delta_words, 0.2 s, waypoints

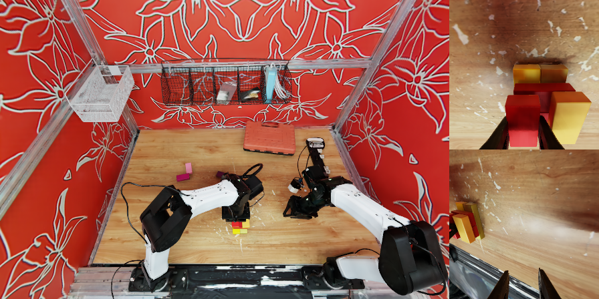R 231 785 310, -46 89 -2, 89 46 0, 33. L 24 818 307, -1 100 -2, 100 1 1, 28. Camera 869, -2 78 63, 100 2 0

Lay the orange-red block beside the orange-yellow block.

R right 0 tipaway 0 close 1 L right 0 tipaway 0 close 14
